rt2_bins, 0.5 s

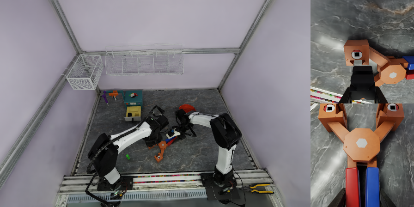R 244 -47 28, -35 61 -71, 87 49 0, 40. L 195 78 95, 0 -3 -100, 44 -90 2, 29. Camera -106 77 873, 63 -2 -78, -3 -100 0

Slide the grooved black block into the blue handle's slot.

0 128 128 128 128 128 128 255 128 128 126 127 127 127 206
